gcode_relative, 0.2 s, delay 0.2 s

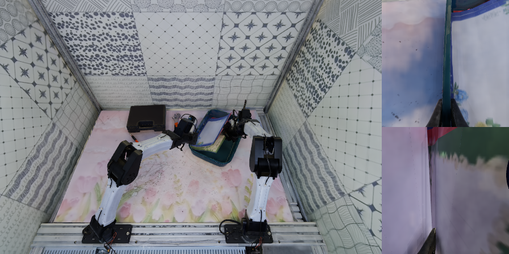R 488 -225 66, 32 63 -71, -35 -62 -71, 26. L 476 -76 63, 56 -43 -71, -41 -89 21, 8. Camera -110 -59 890, 62 0 -78, 0 -100 0

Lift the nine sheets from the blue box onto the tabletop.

T1 G91 G1 X0.5 Y-1.7 Z0.2 A0.2 B0.1 C0.0 S12.3
T2 G91 G1 X0.0 Y0.0 Z0.0 A0.0 B0.0 C0.0 S3.3
